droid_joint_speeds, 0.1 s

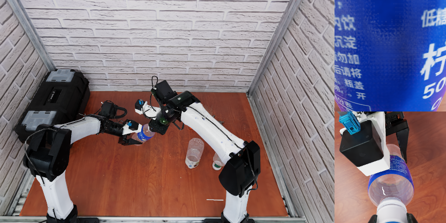R joints 39 106 107 -64 -12 -27, 332 -3 229, 20 43 -88, 92 -39 2, 29. L joints -14 111 70 -24 55 75, 361 65 102, 2 -86 -51, -98 10 -20, 60. Camera -113 -48 891, 62 -1 -78, 0 -100 2

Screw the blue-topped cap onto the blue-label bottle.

[0.00, -0.01, -0.02, 0.02, 0.02, 1.50, 0.77, 0.00, 0.01, 0.02, 0.02, 0.11, 0.01, 0.43]
